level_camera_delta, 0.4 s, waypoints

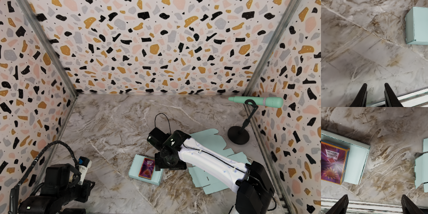R 32 732 282, -4 100 8, 100 3 5, 77. L -296 732 211, 20 85 49, 97 -9 -23, 24. Camera 859, -1 76 65, 100 1 0

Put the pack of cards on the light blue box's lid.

R513499495502497501501 L500500500500500500499
